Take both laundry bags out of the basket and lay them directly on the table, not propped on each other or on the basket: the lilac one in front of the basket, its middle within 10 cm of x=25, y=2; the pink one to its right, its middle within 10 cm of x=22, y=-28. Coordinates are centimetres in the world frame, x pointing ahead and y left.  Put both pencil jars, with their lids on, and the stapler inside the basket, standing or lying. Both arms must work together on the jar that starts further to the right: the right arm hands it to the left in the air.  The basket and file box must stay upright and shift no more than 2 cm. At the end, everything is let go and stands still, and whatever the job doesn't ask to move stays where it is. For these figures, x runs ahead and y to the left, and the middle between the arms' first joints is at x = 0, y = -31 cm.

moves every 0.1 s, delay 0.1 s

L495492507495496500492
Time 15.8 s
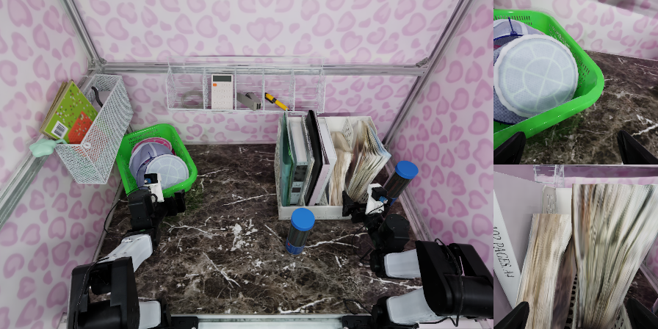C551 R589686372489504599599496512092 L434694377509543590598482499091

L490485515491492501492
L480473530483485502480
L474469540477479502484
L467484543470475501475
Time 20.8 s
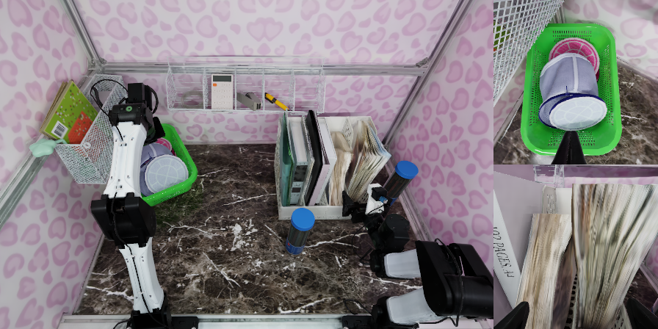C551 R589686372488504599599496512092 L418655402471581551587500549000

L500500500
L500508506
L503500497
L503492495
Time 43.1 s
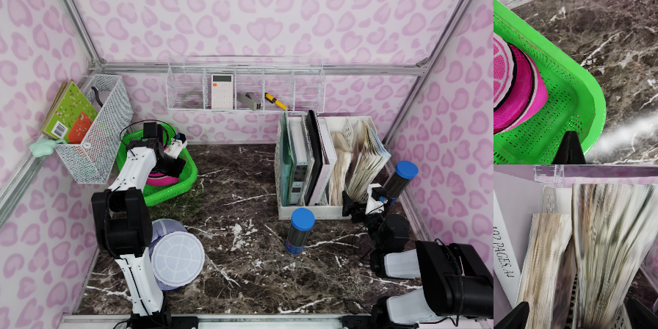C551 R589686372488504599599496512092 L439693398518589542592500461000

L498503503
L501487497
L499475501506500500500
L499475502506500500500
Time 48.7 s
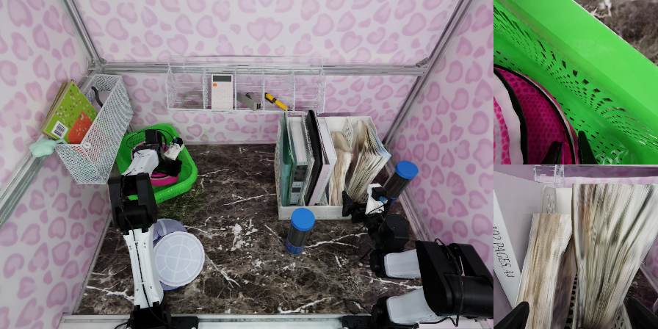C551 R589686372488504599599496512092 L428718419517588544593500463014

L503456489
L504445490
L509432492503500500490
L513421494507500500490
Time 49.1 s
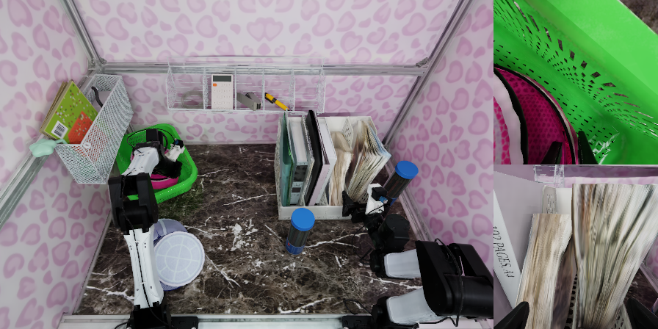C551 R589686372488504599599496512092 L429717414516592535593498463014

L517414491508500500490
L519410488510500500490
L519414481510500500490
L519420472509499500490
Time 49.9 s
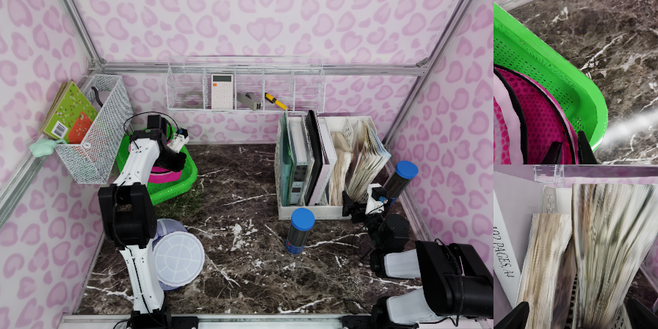C551 R589686372488504599599496512092 L439692401515592536593500462014

L502467497506499499490
L502470498506499499490
L502469499507500499490
L502468500507500499490
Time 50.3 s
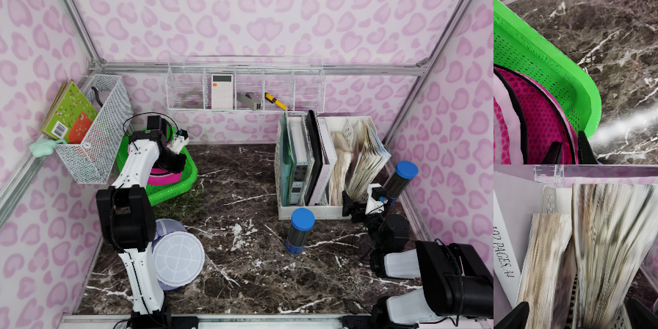C551 R589686372488504599599496512092 L439691399515592536593499463014

L502469500507500499490
L502473501506500499490
L502481502505500499490
L501492502
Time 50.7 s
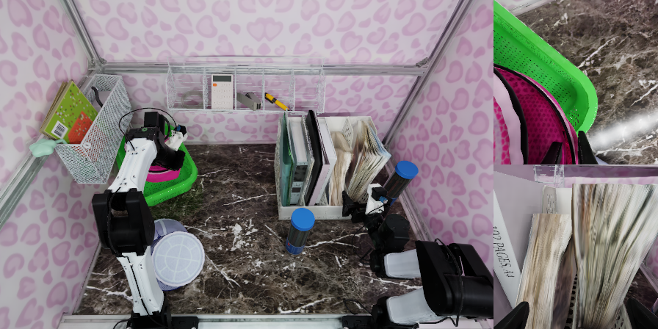C551 R589686372488504599599496512092 L439683399515590541593502464014

hold
L501504501
L501504501
L500504501
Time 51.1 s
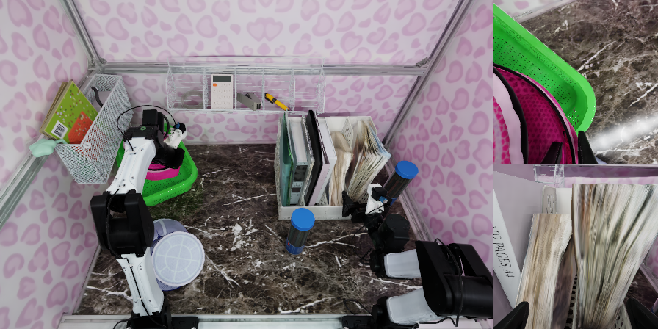C551 R589686372488504599599496512092 L440683399515590542593501463014

L500504501
L500504501
L500504501
L500504501
L500504501
L500504501
L509505490499502499490
L518506479498504498490
L534506459497508497490
L545497446499510496490
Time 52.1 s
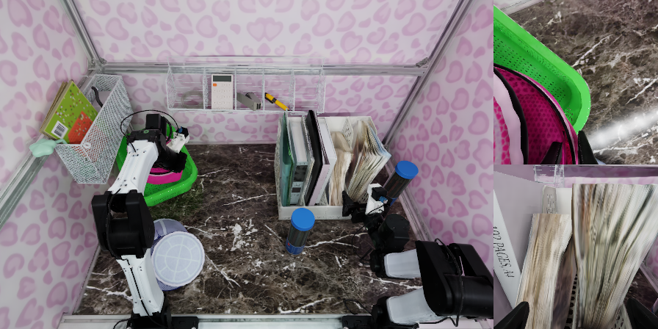C551 R589686372488504599599496512092 L443687395517591537592498461014

L552489440502511495490
L553489440502511494490
L552495441501510494490
L551501440499510494490
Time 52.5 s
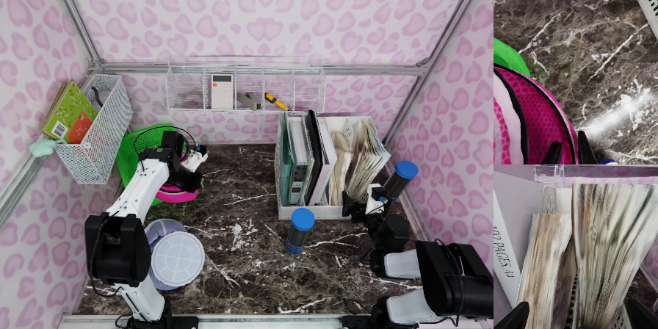C551 R589686372488504599599496512092 L462687372527591531585493448014

L551505439498510494490
L551505439498509494490
L551506440498509493490
L550507440498508493490
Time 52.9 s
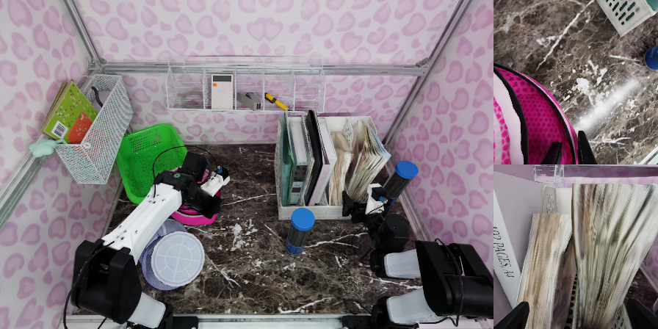C551 R589686372488504599599496512092 L477690354534591524577487438014

L549508441498508493490
L549509441498507493490
L548514444498507494490
L547518447498506494490
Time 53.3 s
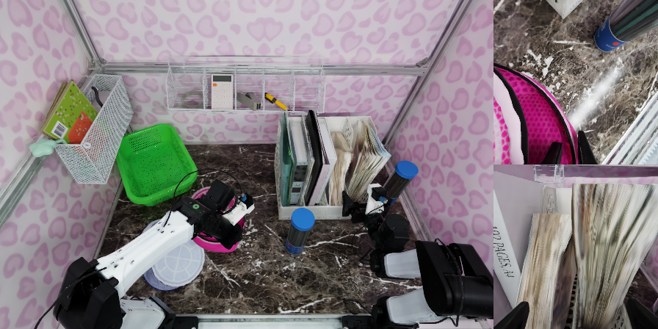C551 R589686372488504599599496512092 L495694332543589514566480428014

L541531455498504495490
L537541463499503494490
L529547475500501495490
L526550484501500495490
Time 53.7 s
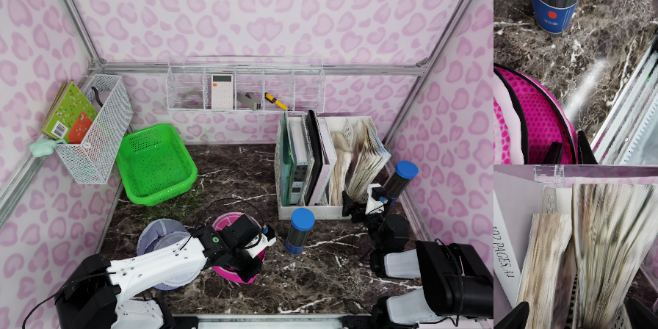C551 R589686372488504599599496512092 L509708311547588502556473421014

L520540496503498495490
L515531504504497494490
L511514509505497494490
L506507507504498496490
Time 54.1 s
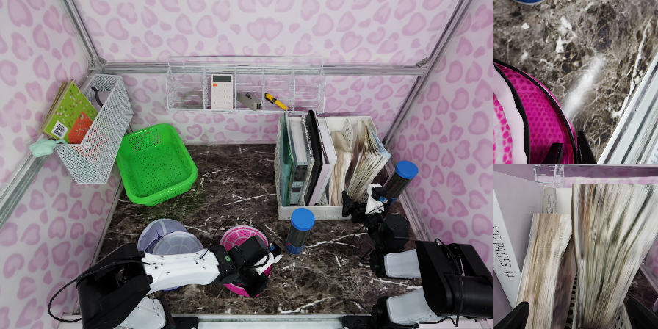C551 R589686372488504599599496512092 L513719309550587503555471421012

L501505504502498499514
L499504503502499500513
L497505502501499501511
L496505501
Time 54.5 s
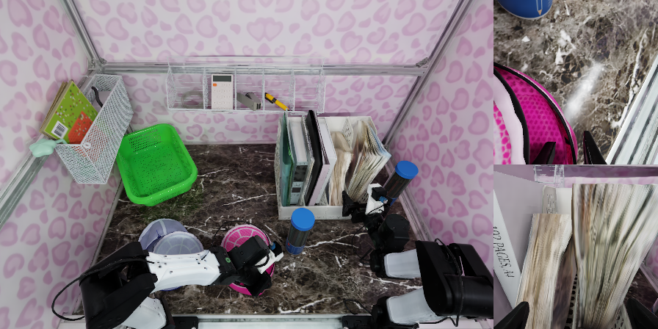C551 R589686372488504599599496512092 L515719310552585505555471421024

L495506501
L496505500
L497503500
L497502500
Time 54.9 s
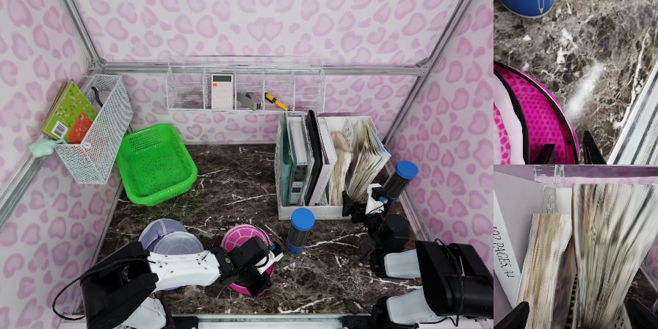C551 R589686372488504599599496512092 L514720310552585505555471422024

L497502500
L497502499
L498502499
L498502499
L498502499
L498502499
L498502499
L498502499
L498502499
L498502499
L498502499
L490490498
L483478498
L476456502503497500500
L476435510508494496500
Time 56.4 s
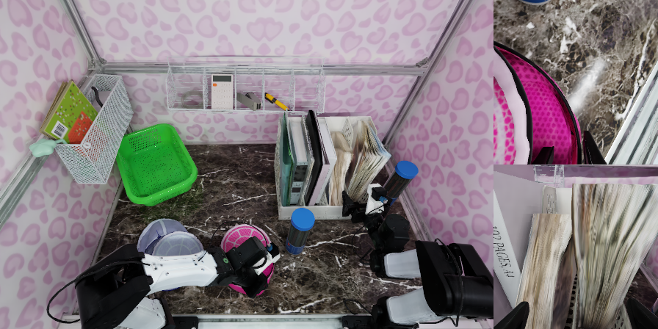C551 R589686372488504599599496512092 L510718309549587505557473423024

L484421524517488494500
L490415536523482493500
L494417548526477493500
L494421556527473493500
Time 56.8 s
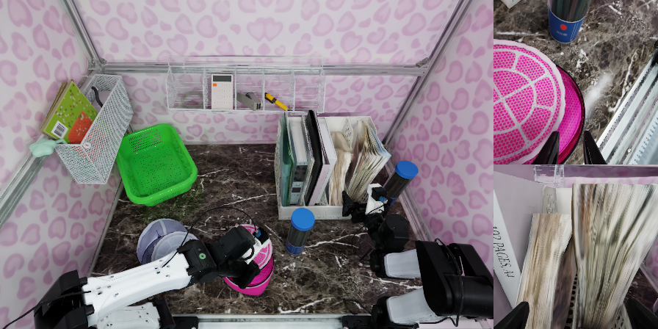C551 R589686372488504599599496512092 L505698315551583524565481426024

L496427567528472493500
L498430575528473492500
L501435583527475491500
L504436588528476490500
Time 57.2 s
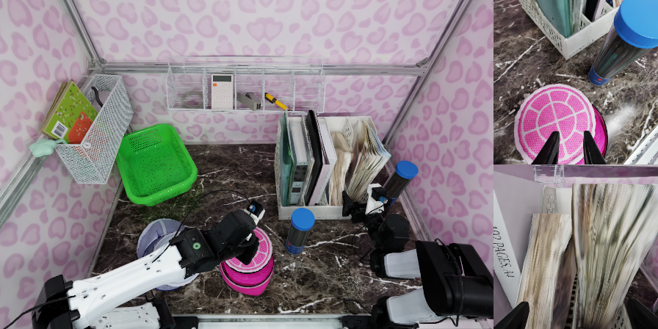C551 R589686372488504599599496512092 L503681336540572557583498444024

L507433589529478489500
L509428589531480488500
L509425590532481488500
L507423589532481488500
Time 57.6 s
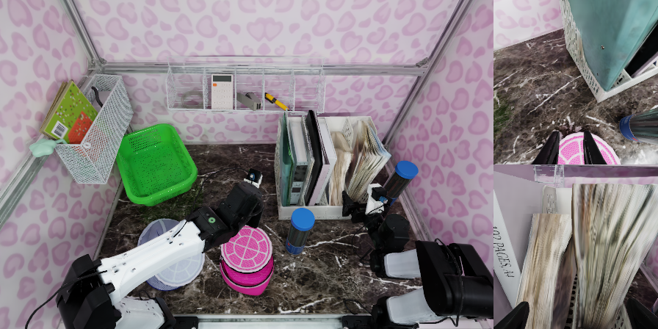C551 R589686372488504599599496512092 L504672362527558577593505464024

L506425589531482488505
L504427589530483489505
L501433589528485490511
L499437589526487491508
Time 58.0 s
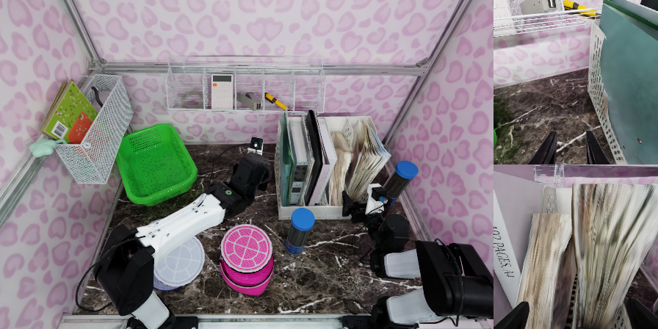C551 R589686372488504599599496512092 L506662389514540591598507482033

L498444587523490492516
L497449585521492492512
L497455570517495493514
L498459556515497494508
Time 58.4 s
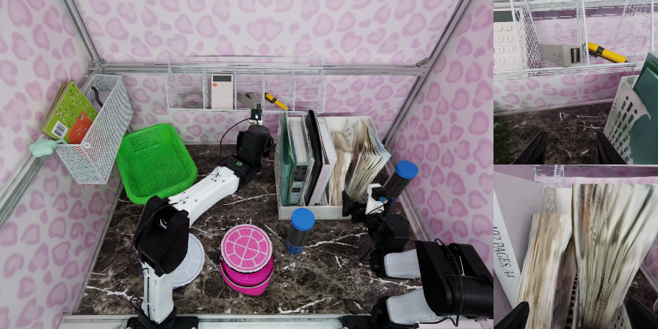C551 R589686372488504599599496512092 L505657414505528596600506493050

L501463532512500495500
L503465515510502496500
L503469505508502497500
L503470503508502497500
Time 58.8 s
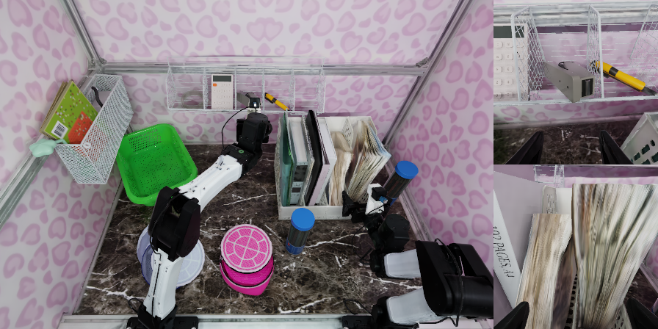C551 R589686372488504599599496512092 L504654424502524597600504497056

L503470503508502497500
L503472503508502497500
L502474503507502497500
L501480502506501497500
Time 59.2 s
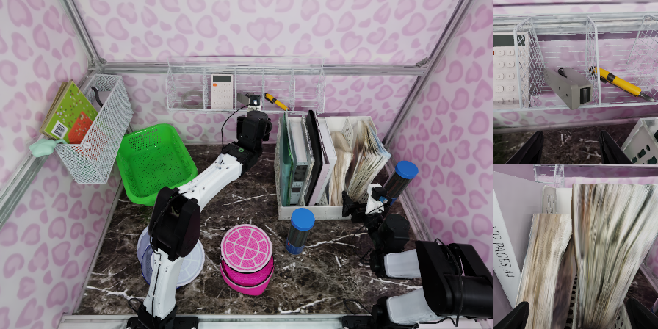C551 R589686372488504599599496512092 L505650425503520598600503496056

L500488501503501498500
L499494501
L499497500
L499498500
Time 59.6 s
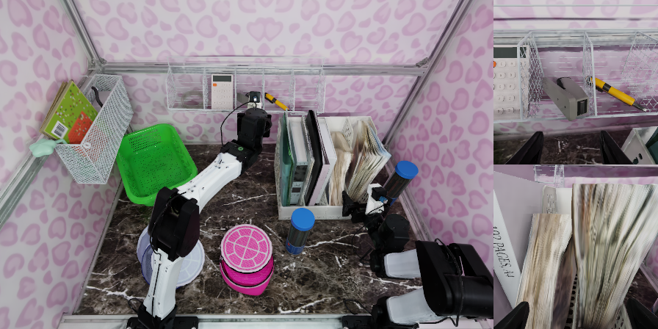C551 R589686372488504599599496512092 L505647426504517598600502495056

hold
hold
L499493507502496500490
L498485514505492500490
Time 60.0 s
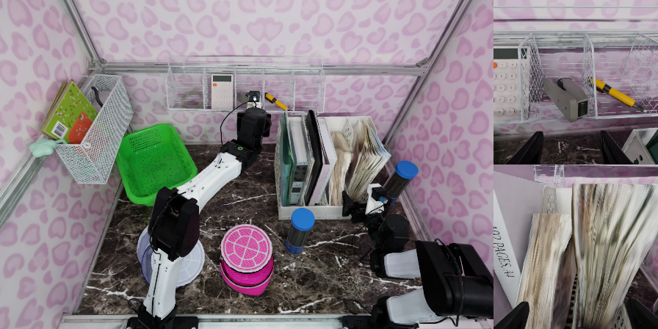C551 R589686372488504599599496512092 L505646426504516599600501495052

L498482521506488500484
L497489524504486502489
L497502524500488504492
L498512522497490505500
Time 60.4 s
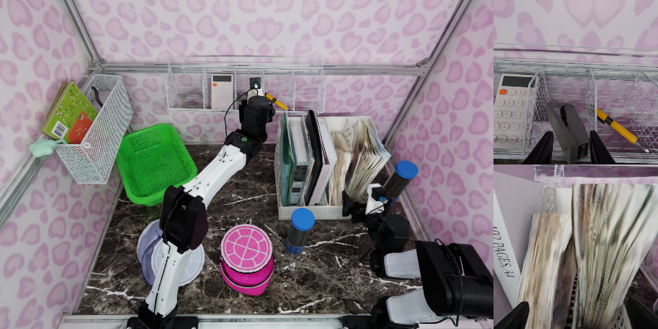C551 R589686372488504599599496512092 L506634434495504600600497505035

L498520519495494505500
L497523519494496505500
L497525514493497505500
L497523509493498505500
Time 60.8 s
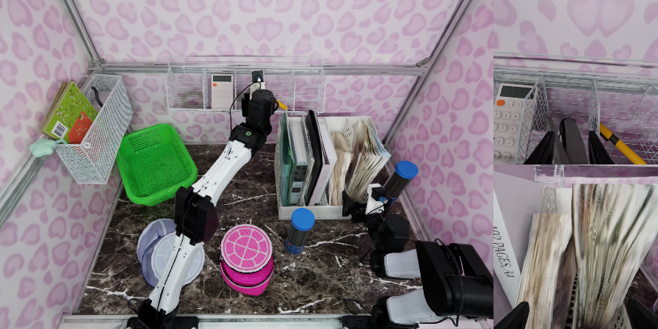C551 R589686372488504599599496512092 L506633439491502600600497509034

L499526503493498505500
L501527501494499504500
L501529500494499504500
L500521497496499502500
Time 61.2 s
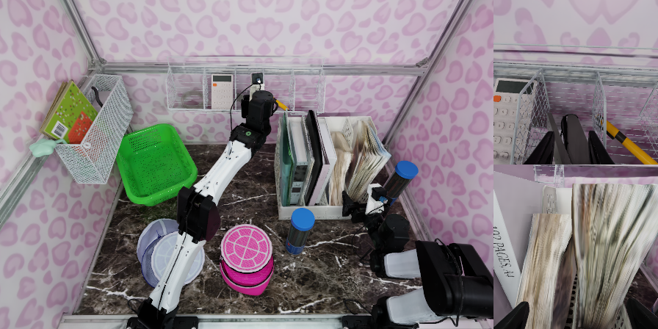C551 R589686372488504599599496512092 L506643441490508599600502510034

L498501495
L497491493
L497488493
L497488493
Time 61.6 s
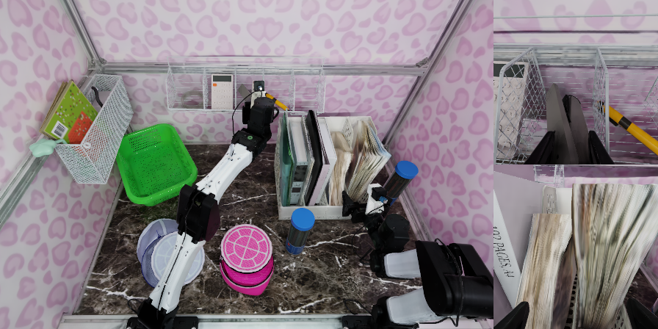C551 R589686372488504599599496512092 L506646441490509599600503509034

L497488493501498499467
L497488493501498499467
L497494494499498501485
L501502497499500501489
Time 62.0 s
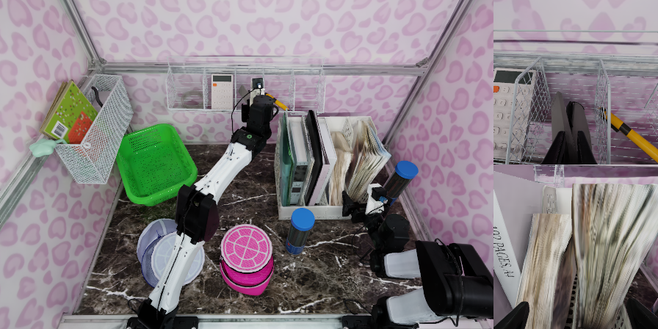C551 R589686372488504599599496512092 L505643440489507599599501511013

L500501498499500500489
L500500499499500500489
hold
hold
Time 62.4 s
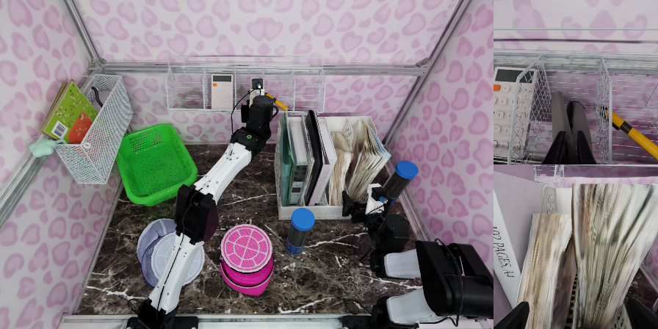C551 R589686372488504599599496512092 L505643440489508599599502511012

hold
hold
hold
hold
hold
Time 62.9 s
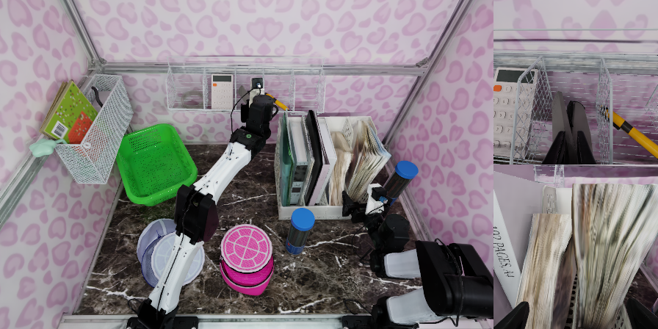C551 R589686372488504599599496512092 L504642440488509599599502511012

L501502501
L501502501
L500498500
L499494499
L499490497
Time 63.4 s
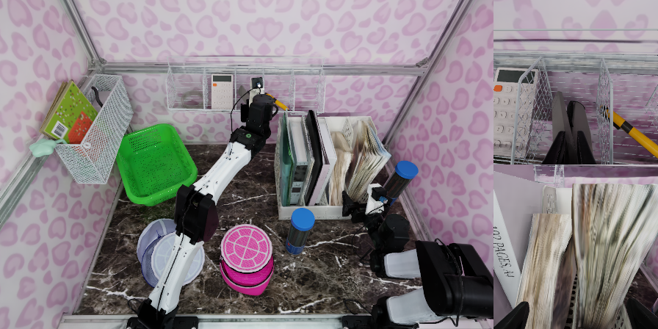C551 R589686372488504599599496512092 L504642440488509599599502511012

L499488497
L499486495
L498483494
L498484495503500499490
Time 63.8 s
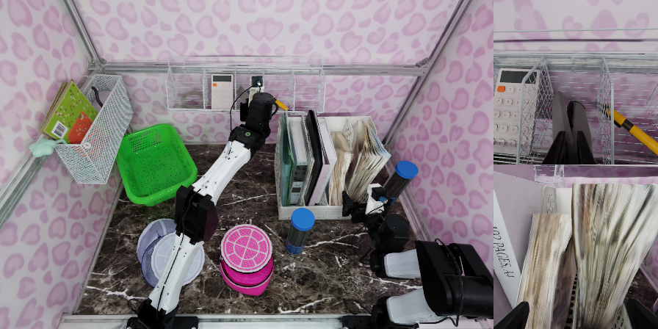C551 R589686372488504599599496512092 L504641439488511599599504511012

L499484495503500499490
L499484495504500499490
L499484495504500498490
L499484495504500498490
L499484495504500498490
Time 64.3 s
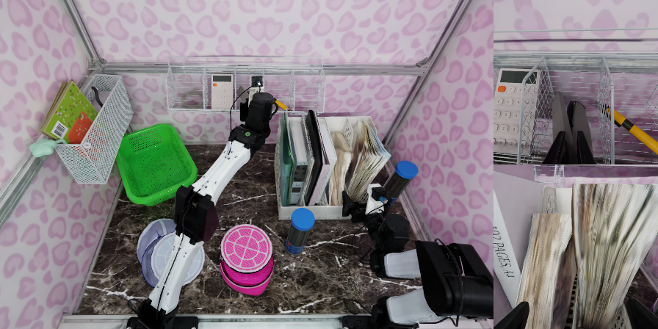C551 R589686372488504599599496512092 L504641439488511599599504511012

L499485496504500498490
L499486497504500498490
L499488498504500498490
L500492500503500499490
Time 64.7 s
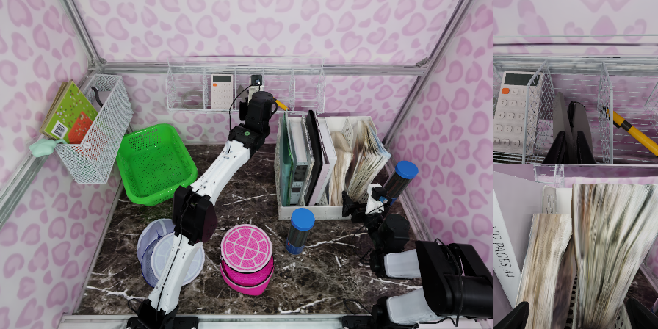C551 R589686372488504599599496512092 L503639438488510599599503511012

L500496500
hold
hold
L501502501
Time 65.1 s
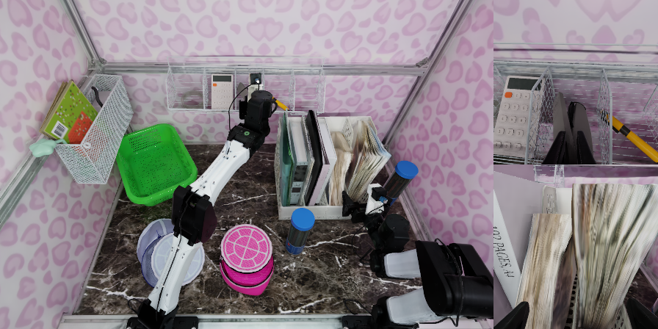C551 R589686372488504599599496512092 L503637438488508599599502512012

L501503501
L501502501
L501502501
L501502501
L501502501
L501502501
L501502501
L500494495
L500486489
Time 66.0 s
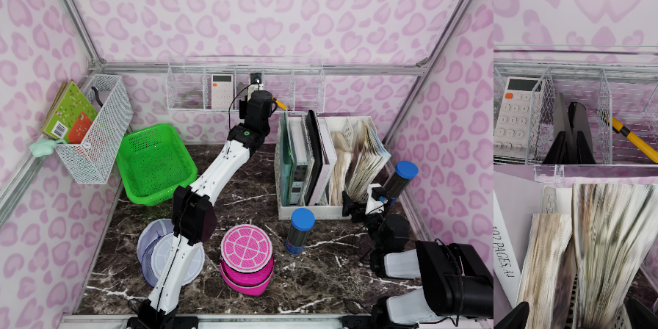C551 R589686372488504599599496512092 L503637437488508599599502512012

L499479479
L498471468
L495467458
L493469454
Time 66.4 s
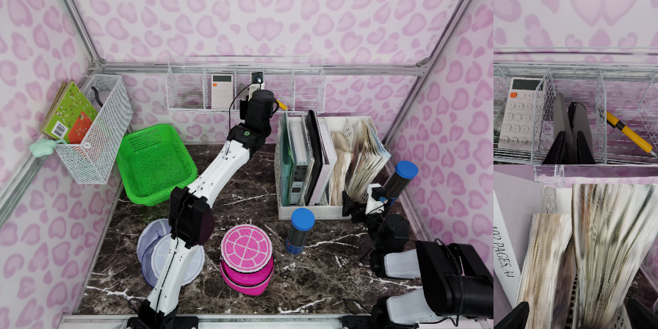C551 R589686372488504599599496512092 L504632430489509599599503510012

L491478451
L491487450
L483498450500497499490
L475502451500496498490
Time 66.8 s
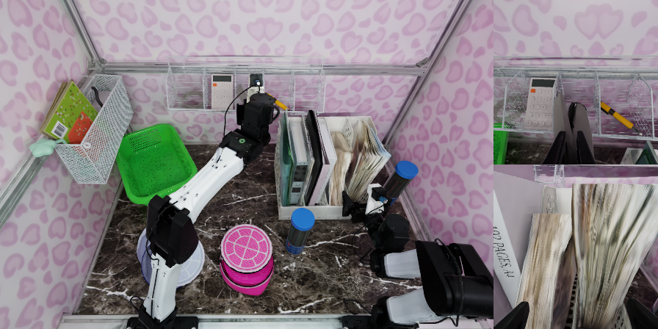C551 R589686372488504599599496512092 L502626416491510599599504509012

L458510464500493497490
L445515476500492496490
L439521487499491495490
L433527494498490495490
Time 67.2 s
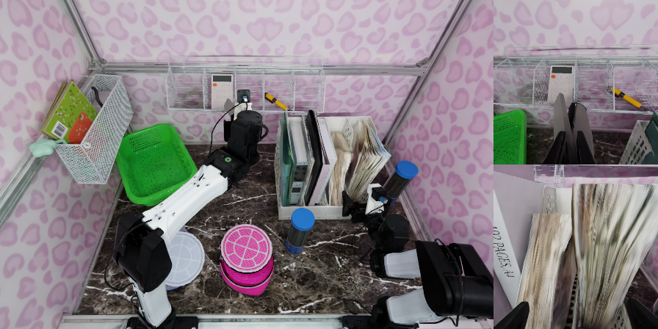C551 R589686372488504599599496512092 L488630402485512598599506515012

L434529495497491495490
L438529493497493495490
L441528493497494495490
L441528493497494495490
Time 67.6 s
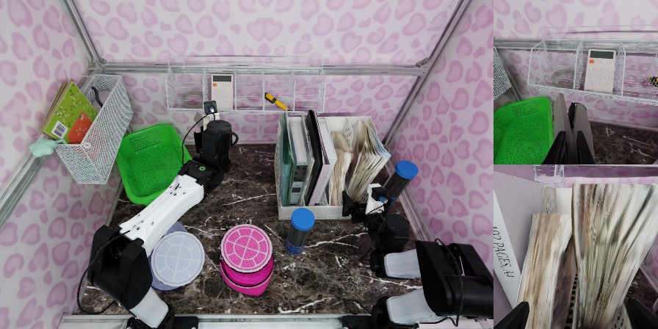C551 R589686372488504599599496512092 L466639400474517595597505526012

L442530497497494495490
L442532499497494495490
L444534506497494495490
L445535510497494495490
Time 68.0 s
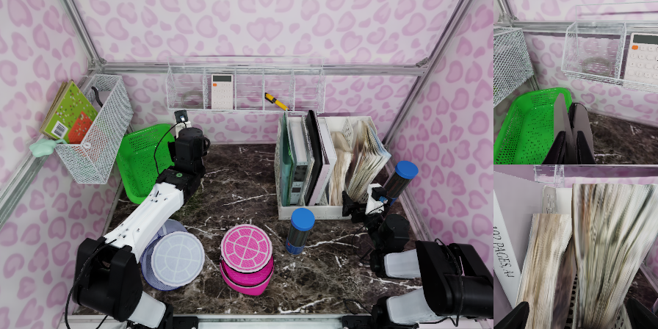C551 R589686372488504599599496512092 L445648399465522591594505535012

L447535516498494495490
L449539522498494495490
L452547530496494495490
L453551533495494495490
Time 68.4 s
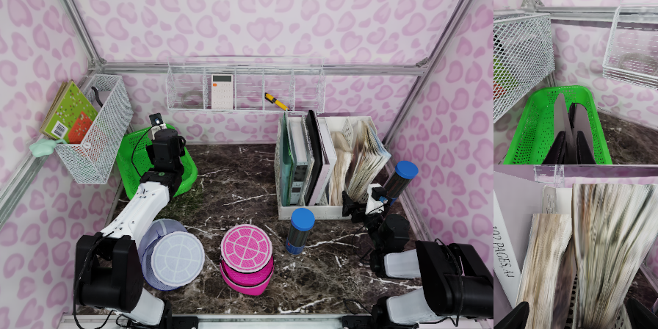C551 R589686372488504599599496512092 L428654403458524587590503543012

L454546535496494495490
L453535537499494496490
L453529538502493496490
L453530537502493496490
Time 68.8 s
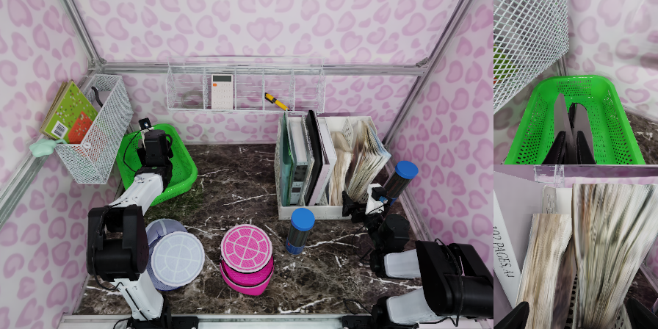C551 R589686372488504599599496512092 L413669413452532581587505549012

L460539532501494496490
L466546528500495496490
L476551522500497496490
L482553519501498497490
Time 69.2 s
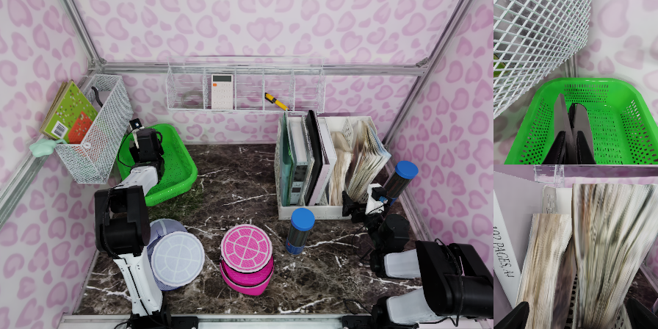C551 R589686372488504599599496512092 L400683423447535577583505555012

L487551516502499497490
L488549515502499497490
L491541510502499496490
L493534505501499496490
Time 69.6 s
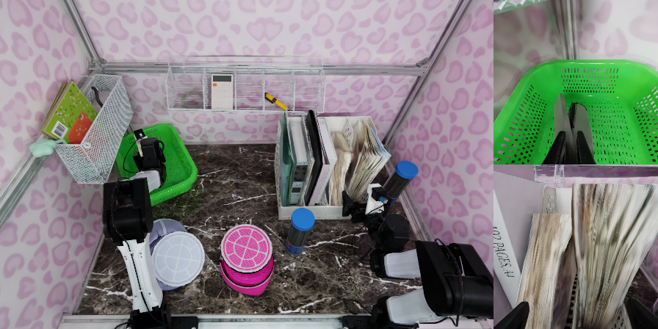C551 R589686372488504599599496512092 L398697426447538576583506555012

L496528500500499495490
L497529498499499495490
L498534495497499494490
L499539493495499494490
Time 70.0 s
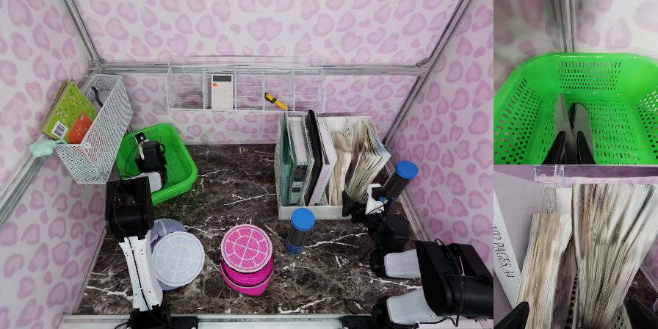C551 R589686372488504599599496512092 L398701427448538576583503555012

L500544490493499493490
L501550488491499493490
L501549488490499494490
L500549487490499494490
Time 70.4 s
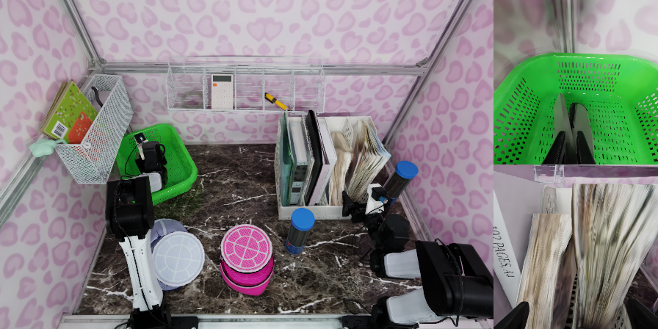C551 R589686372488504599599496512092 L398701428448537577583501556012

L500549487489499495524
L500549487489499495524
L500548487489500495519
L500544487490500495500
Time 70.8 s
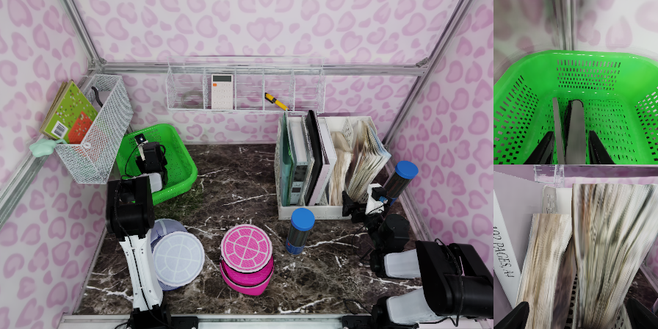C551 R589686372488504599599496512092 L398704427448539576583500556034

L500537488491499496500
L499523492494499497500
L498508496
L498499499
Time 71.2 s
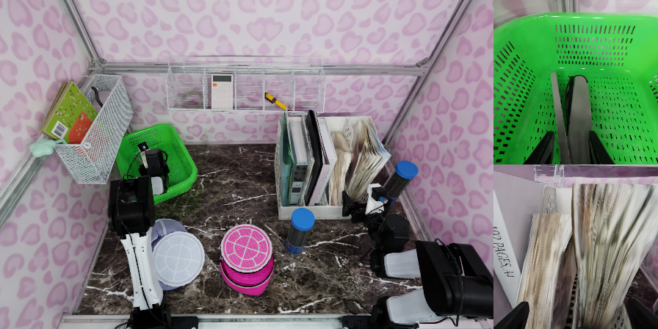C551 R589686372488504599599496512092 L399714424450547573583502556034

L498497500
L499497501
L500497501
L500497501
L500497501
L500497501
L500497501
L500497501
L500497501
L500497501
L500497501
R511496497497501500500 L506487492
R522492493495503500500 L512476484
